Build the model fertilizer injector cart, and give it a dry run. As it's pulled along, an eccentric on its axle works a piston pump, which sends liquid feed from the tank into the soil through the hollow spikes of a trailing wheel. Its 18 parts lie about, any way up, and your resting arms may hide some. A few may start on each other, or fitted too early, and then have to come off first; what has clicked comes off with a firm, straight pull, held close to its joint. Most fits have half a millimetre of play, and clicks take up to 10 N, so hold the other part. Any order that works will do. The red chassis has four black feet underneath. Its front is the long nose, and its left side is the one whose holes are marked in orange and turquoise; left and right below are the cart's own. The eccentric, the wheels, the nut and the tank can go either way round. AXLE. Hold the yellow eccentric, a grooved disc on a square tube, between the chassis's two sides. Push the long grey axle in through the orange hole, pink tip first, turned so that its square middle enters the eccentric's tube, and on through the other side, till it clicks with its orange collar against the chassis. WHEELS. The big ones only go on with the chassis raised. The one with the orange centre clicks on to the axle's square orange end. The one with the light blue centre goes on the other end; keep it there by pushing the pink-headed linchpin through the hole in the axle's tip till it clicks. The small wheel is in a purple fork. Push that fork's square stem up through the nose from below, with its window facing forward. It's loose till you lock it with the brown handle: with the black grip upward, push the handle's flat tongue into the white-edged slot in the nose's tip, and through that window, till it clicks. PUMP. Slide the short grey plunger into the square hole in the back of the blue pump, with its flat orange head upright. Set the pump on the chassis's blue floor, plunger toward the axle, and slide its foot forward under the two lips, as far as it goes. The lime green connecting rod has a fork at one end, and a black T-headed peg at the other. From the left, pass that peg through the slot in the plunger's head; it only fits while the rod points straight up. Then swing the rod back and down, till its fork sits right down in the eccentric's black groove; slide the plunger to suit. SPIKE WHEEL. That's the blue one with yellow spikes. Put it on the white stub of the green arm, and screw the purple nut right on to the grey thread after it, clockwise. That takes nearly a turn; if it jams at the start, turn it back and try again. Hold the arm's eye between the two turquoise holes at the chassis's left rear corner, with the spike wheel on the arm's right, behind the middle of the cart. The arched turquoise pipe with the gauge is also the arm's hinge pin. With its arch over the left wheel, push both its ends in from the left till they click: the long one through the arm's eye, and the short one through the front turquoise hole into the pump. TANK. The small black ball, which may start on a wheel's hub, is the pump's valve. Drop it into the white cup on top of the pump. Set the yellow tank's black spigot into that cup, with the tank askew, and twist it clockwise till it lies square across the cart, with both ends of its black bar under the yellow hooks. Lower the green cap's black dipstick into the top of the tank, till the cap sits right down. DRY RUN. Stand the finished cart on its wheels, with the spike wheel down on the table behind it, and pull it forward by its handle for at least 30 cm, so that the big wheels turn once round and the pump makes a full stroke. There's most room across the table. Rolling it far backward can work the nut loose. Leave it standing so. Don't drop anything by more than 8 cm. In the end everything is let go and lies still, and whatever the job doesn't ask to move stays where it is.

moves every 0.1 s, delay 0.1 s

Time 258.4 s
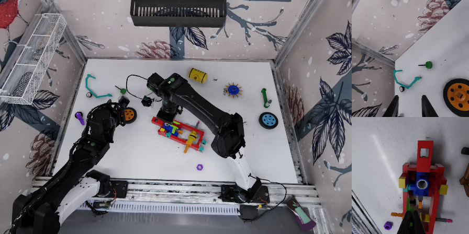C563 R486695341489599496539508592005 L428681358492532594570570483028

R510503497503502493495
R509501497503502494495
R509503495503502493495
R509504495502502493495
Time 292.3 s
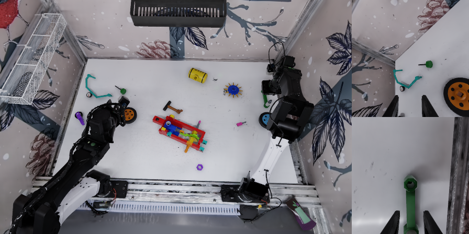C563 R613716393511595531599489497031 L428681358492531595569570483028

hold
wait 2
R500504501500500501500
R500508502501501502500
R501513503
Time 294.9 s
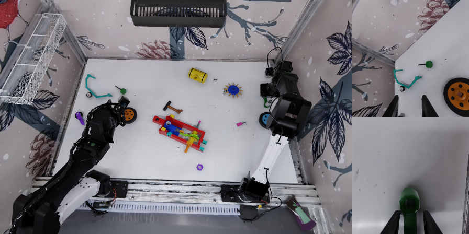C563 R614726396508595532600493496031 L428681358492531595569570483028

R500499500500500500468
R500499500500500500468
R500499500500500500488
R500499500500500500487
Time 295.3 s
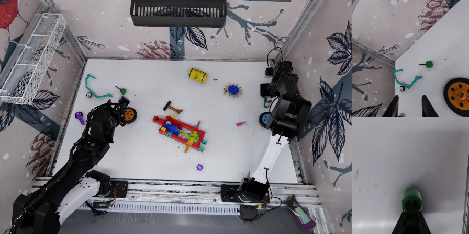C563 R614726396508595532600493496014 L428681358492531595569570483028

R500499500500500500487
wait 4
R500494500
R501488500
R496477496500498500490
R492466493500496500490
R481454485501491499490
R472441478502487499490
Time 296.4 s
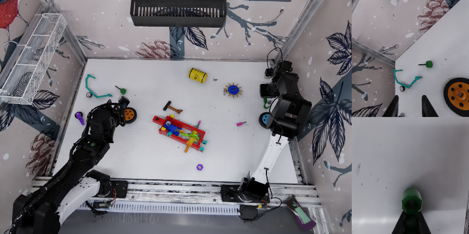C563 R613725393506596528600495497014 L428681358492531595569570483028

R462431471504482499490
R455431468503479499490
R451441463502476499490
R450450459500475500490
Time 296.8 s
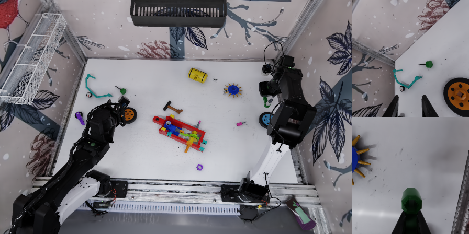C563 R601705385502595532599493513014 L428681358492531595569570483028

R453463458498477500490
R458470462499479500490
R462475465499480500490
R473482474500485500490
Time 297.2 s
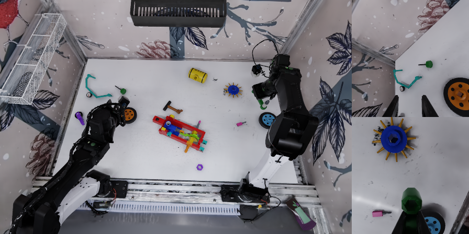C563 R587697375495595530594495533014 L428681358492531595569570483028

R473483475500485500490
R470485472501484500490
R464485467501482500490
R471484474501485500490
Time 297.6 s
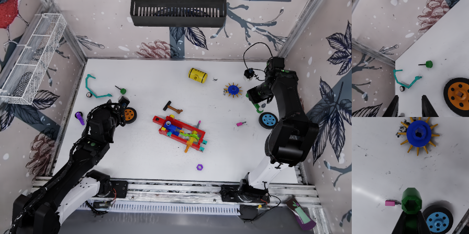C563 R579695368491596527589496546014 L428681358492531595569570483028

R472485475502485500490
R471489474502485500490
R465492467501482501490
R472490475502486501490
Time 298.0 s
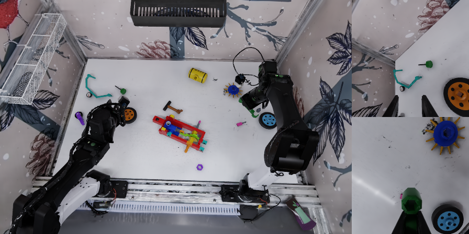C563 R569694360487596525581496558014 L428681358492531595569570483028

R473489475502486501490
R471492473501485501490
R465493467501482501490
R472492474501486501490
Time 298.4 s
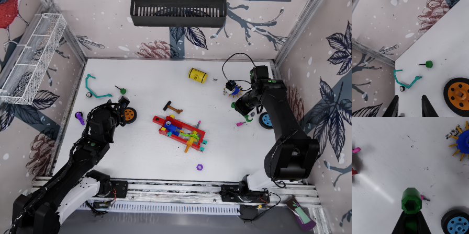C563 R560693354483596523573497569014 L428681358492531595569570483028

R474492474501486501490
R472493472501485501490
R466495466501483501490
R474493473501486501490
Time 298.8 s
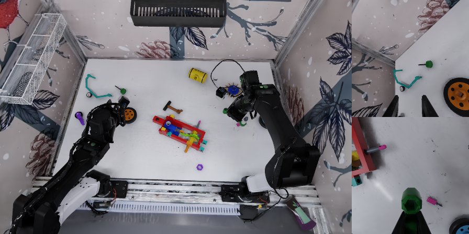C563 R550693346479596520562497578014 L428681358492531595569570483028

R475493474501487501490
R474494472501486501490
R468496466500483501490
R476494474501487501490
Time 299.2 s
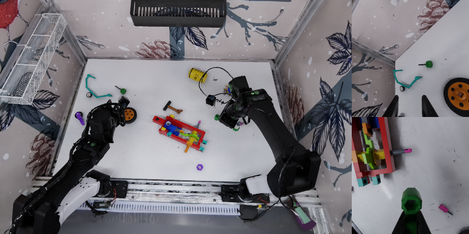C563 R541692339476596516550498587014 L428681358492531595569570483028

R477494475501488501490
R475495472501487501490
R469496466500484501490
R477495473500488501490
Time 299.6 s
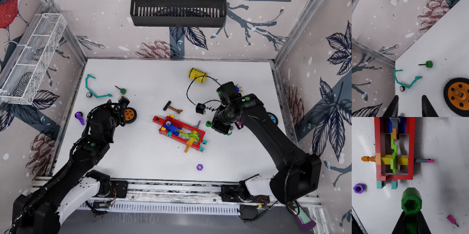C563 R531692332474596512536498593014 L428681358492531595569570483028

R479496474500490501490
R477498472500489501490
R470499466500486501490
R479498475501490501490
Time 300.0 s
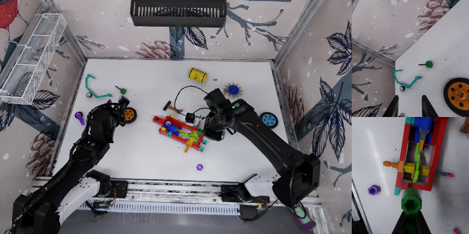C563 R522693324472596507522499598014 L428681358492531595569570483028

R480501477501491501490
R477504477501490502490
R471506473501487502490
R478504480501490502490
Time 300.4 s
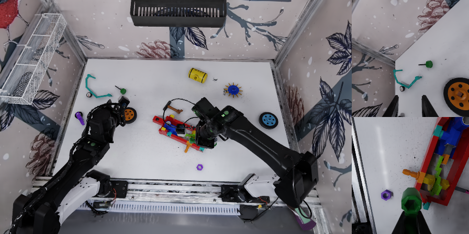C563 R514695316471596502509500600014 L428681358492531595569570483028

R478509483501491502490
R476514481501490501490
R470519475500487501490
R477513482501491501490
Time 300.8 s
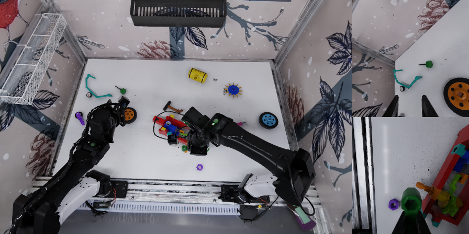C563 R506699309471596498497501600014 L428681358492531595569570483028

R478515485501492502490
R477517485501491503490
R474522481501489502490
R472525479501488502490
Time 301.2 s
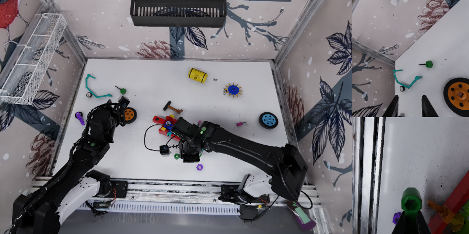C563 R500705303472596495486501599014 L428681358492531595569570483028

R471525479501489503490
R477517486501492504490
R478516487501492504490
R478515487500492504490
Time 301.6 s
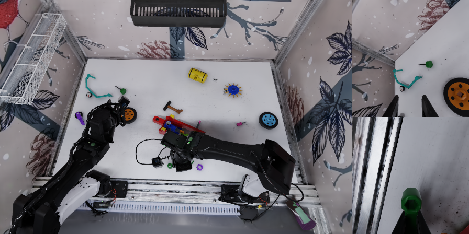C563 R493713298473596492477501597013 L428681358492531595569570483028

R482512488500493503490
R487511489500494502490
R490508491500495502490
R489509491500495502490
